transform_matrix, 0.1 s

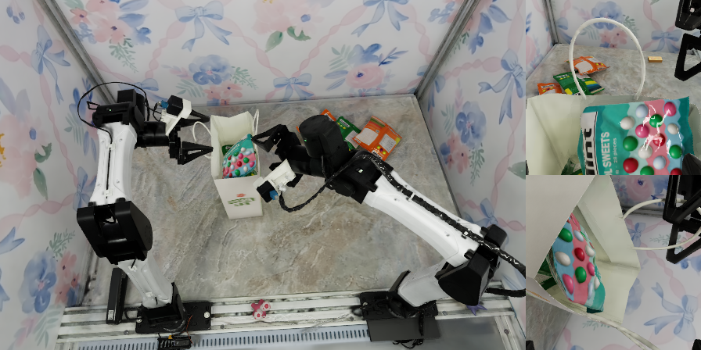R 311 32 328, 51 71 -49, 28 40 87, 93. L 380 177 325, 12 -96 -25, -99 -13 2, 92. Camera -103 46 970, 49 0 -87, -5 -100 -2
right matrix: -0.815 0.276 0.509 0.311 0.579 0.399 0.711 0.032 -0.007 0.874 -0.485 0.328; gripper: 0.093
left matrix: 0.049 -0.992 0.119 0.380 -0.247 -0.128 -0.961 0.177 0.968 0.017 -0.251 0.325; gripper: 0.092

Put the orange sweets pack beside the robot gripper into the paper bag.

left matrix: 0.050 -0.990 0.130 0.378 -0.255 -0.138 -0.957 0.183 0.966 0.015 -0.259 0.324; gripper: 0.087
